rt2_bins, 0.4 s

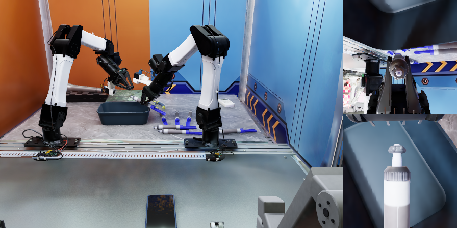R 258 -25 104, 26 58 -77, 91 -42 -2, 18. L 292 46 167, -32 -71 -63, 92 -40 -1, 24. Camera -976 -165 491, 94 1 -34, 1 -100 0

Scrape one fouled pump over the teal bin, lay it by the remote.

0 128 128 128 128 129 128 255 128 128 128 128 128 128 255
